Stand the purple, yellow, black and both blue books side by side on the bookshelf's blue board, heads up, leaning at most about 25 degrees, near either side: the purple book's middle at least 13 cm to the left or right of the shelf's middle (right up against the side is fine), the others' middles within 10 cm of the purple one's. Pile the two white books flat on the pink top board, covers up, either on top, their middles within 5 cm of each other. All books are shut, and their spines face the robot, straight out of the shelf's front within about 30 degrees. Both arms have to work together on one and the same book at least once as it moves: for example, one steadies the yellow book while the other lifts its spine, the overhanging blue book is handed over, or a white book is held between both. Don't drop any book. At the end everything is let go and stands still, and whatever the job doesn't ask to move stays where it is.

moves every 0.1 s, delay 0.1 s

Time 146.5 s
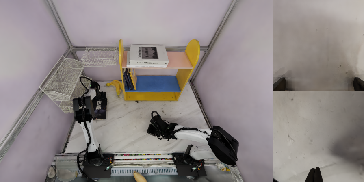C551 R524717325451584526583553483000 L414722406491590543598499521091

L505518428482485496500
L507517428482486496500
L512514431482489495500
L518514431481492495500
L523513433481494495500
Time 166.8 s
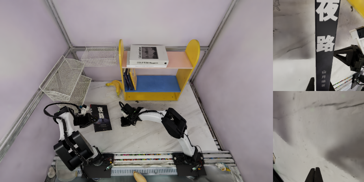C551 R477719336445583493577554533000 L432689336551575541577438517010

R583496495498496498500 L542467534529488509491
R585499491497495497500 L539469531527485507491
R586500487495495497500 L530474531523482507491
R588502482493494496500 L524476533523480507491
R587501480492493497500 L519473537525478507491
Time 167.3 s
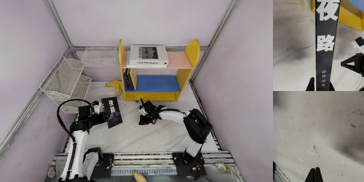C551 R512715337446584493579553531000 L456680340545565561583444499010

R585500478492493498500 L516469539528477507491
R578498482494493499500 L516460543533476507491
R571497485496494501500 L517451545537475505491
R554498492498494502500 L521443547541474503491
R541500495500495502500 L523437547544473500491
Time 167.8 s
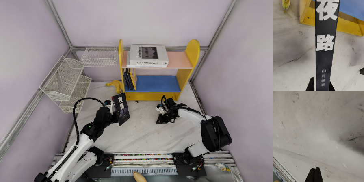C551 R545711339446584495579553530000 L473678345535557574589456491010

R520502493499494502500 L525435544544473499491
R506502491498495502500 L526433540545472498491
R499503489496496502500 L523435535543473498491
R498503489495497501500 L519435531541474497491
R498503489495498501500 L512436526538475497491
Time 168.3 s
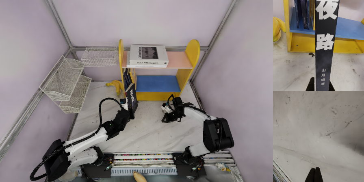C551 R553711342445583498578552534000 L493672356523531592595474485010

R498503489494498501500 L509436523536476496491
R498503489494499501500 L508440519533478496491
R498503489494499501500 L507447516529480497491
R499504490495499501500 L505464513521483502491
R499504492495499500500 L504480511514485506491
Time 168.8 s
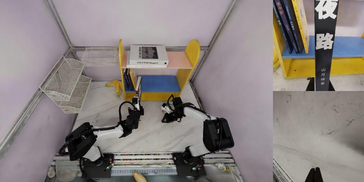C551 R553711341444583497577553534000 L506666364512505599599493488010

R500504494496499500500 L497482507510487503491
R500503497 L491481504509488498491
R500503499 L486476501508489493491
L486474500508490490491
L487476500507490489491
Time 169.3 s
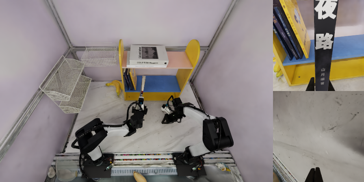C551 R553711339444582493577555533000 L509667366509501600599507491010

L487477500507491489491
L488479500507492489491
L490484500505493491491
L493489500504495493491
L496493500502497495491
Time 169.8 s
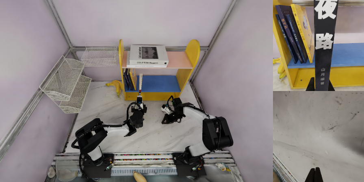C551 R553712339444582493577555533000 L506662366502496600600500498010

L499498500
hold
L502501500
L502502500
L502502500
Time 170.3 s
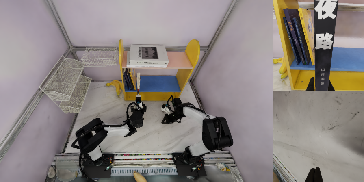C551 R553712339444582493577555533000 L505661366498494600600497502010

L502502500
L502502500
L502502500
L502502500
L502501500
L501502500
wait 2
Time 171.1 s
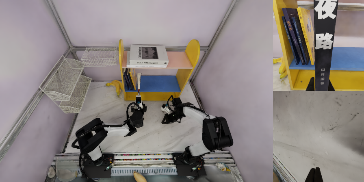C551 R553711339444582493577555533000 L506661366499494600600497501010

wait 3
L501500503
L502500505
L503500508
L503500507
L503501507
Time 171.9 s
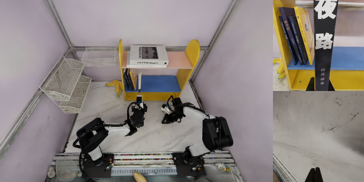C551 R553711339444582493577555533000 L507661367500494600600497500010

L501501509
L501500511
L499500510
L498499510
L498499510
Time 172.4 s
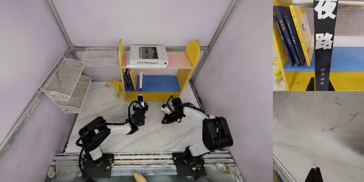C551 R553711339444582493577555533000 L509662369501495600600498499010

L498499512
L498499511
L498500511
L498500511
L498500512
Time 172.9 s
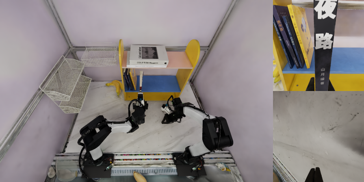C551 R553711339444582493577555533000 L509662372501495600600497499010

L497499512
L497499509
L497499506
L498499504
L498499504
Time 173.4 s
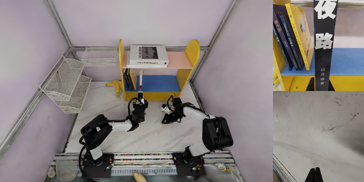C551 R553711339444582493577555533000 L509662375501495600600498499010

L497499503
L497499503
L497499503
L498499502
L499499501
hold
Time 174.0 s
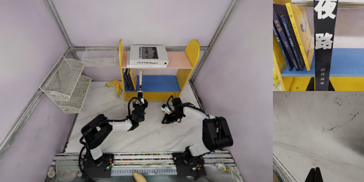C551 R553711339444582493577555533000 L508662376500495600600498500010

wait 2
L501500505500501500491
L502501510
L502503522499502501491
L502505531
L501507541498502502491
L501508545498502501491
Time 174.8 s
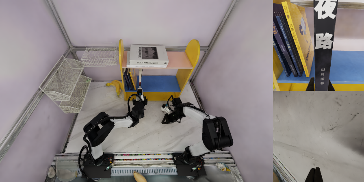C551 R553711339444582493577555533000 L508662384499494600600497500010

L502508547498503501491
L502507546499503500491
L501506541500503499491
L500505535500503498491
L498506527500503497491
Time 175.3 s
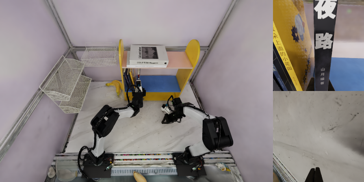C551 R553711339444582493577555533000 L506664403498495600600495501010

L496506522500503497491
L493504513501502498491
L492503507
L493501502
L493501499
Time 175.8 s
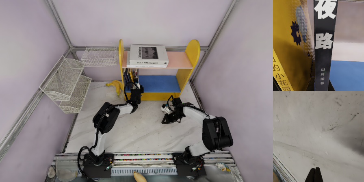C551 R553711339444582493577555533000 L502667411499495600600493500010

L494505498
L495509497
L496510496
L496512497499500500491
L497512497
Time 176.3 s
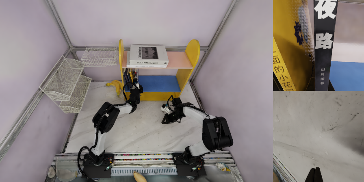C551 R553711339444582493577555533000 L502667411500494600600492499010

L497513497
L497513497498499501514
L497513497498499502513
L497513497498500502511
L497517498496499503500
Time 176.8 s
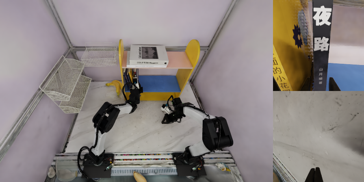C551 R553711339444582493577555533000 L501666411500491600599490499021

L498518498495499504500
L498515499496499503500
L498509494498499502500
L498505488499499501500
L498499477
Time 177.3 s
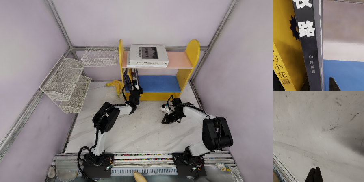C551 R553711339444582493577555533000 L501669410500494600600491499021

L497489467502498498500
L499479454504498497500
L501469446506498495500
L497470440506499495500
L491475437505499497500
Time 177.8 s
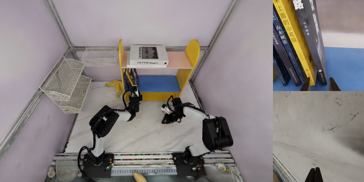C551 R553711339444582493577555533000 L501673395501497600600493499021

L486483447503498498500
L486486459502498499500
L491486477503498499500
L494487489503498499500
L498487495503499499500
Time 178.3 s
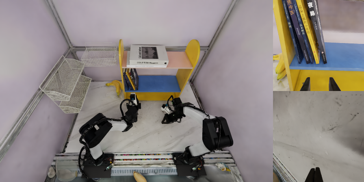C551 R553711339444582493577555533000 L497671378501497600600494499021

L499488496
L500488496
L500488496
L500489497
L500491498
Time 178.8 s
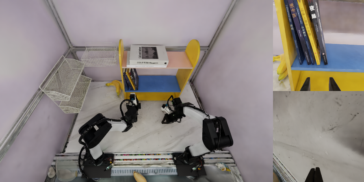C551 R553711339444582493577555533000 L497670377500495600600493500021

L500496499
hold
hold
hold
hold
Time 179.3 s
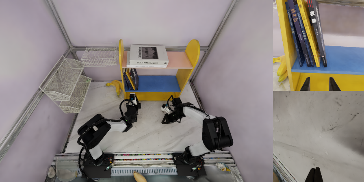C551 R553711339444582493577555533000 L497668377500494600600493500021

hold
hold
hold
hold
hold
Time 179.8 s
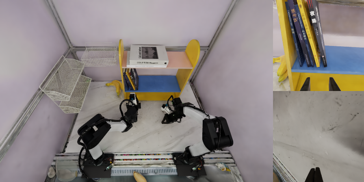C551 R553711339444582493577555533000 L497668377500494600600493500021

hold
hold
hold
hold
hold
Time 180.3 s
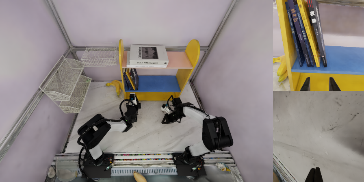C551 R553711339444582493577555533000 L497668377500494600600493500021

done
